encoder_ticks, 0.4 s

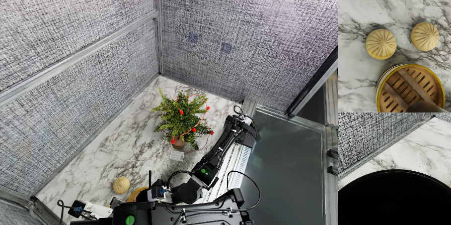R joints 79 144 127 -10 38 15, 222 336 176, 72 59 -36, 64 -77 3, 80. L joints 38 84 97 -82 22 22, 270 438 295, 50 -9 -86, 16 -97 19, 55. Camera 82 435 864, 33 -57 -75, -87 -50 0
2948,3685,3493,1940,2479,2218,80,2484,2999,3155,1110,2293,2294,55

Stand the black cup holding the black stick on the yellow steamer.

2935,3706,3510,1971,2493,2213,39,2484,2999,3155,1110,2293,2294,55
